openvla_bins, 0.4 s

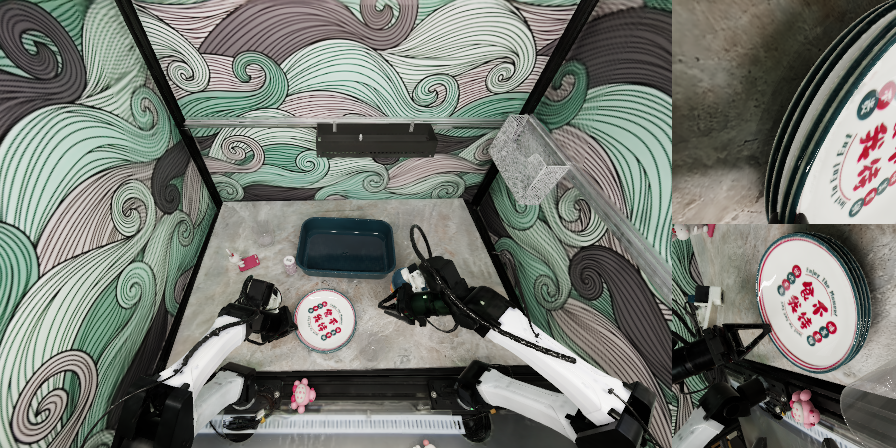R 129 216 703, -72 28 64, 64 63 44, 27. L -130 315 827, 51 42 75, 80 -55 -24, 9. Camera 884, 0 -65 -76

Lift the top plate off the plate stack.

128 128 128 128 128 128 70 128 128 127 129 130 128 64
